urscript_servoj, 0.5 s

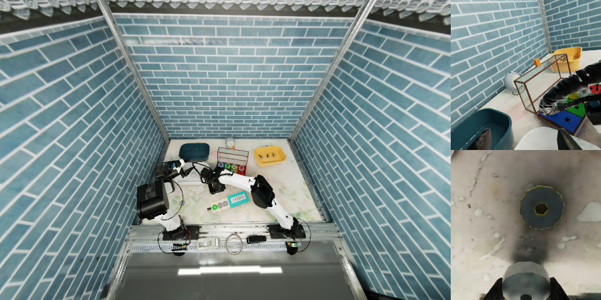R joints 60 137 118 -68 0 43, 234 109 33, 2 5 -100, 29 -96 -4, 39. L joints 22 96 31 68 77 12, 356 269 192, 57 -82 1, -79 -56 -26, 57. Camera -107 61 891, 63 -1 -77, -1 -100 1
servoj([1.0540, 2.3926, 2.0582, -1.1836, -0.0008, 0.7528]) # right
rq_move(148) # right
servoj([0.3779, 1.6801, 0.5461, 1.1781, 1.3371, 0.2165]) # left
rq_move(98) # left

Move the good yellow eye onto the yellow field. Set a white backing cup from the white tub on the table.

servoj([1.0501, 2.4025, 1.9987, -1.1566, 0.0092, 0.7579]) # right
rq_move(178) # right
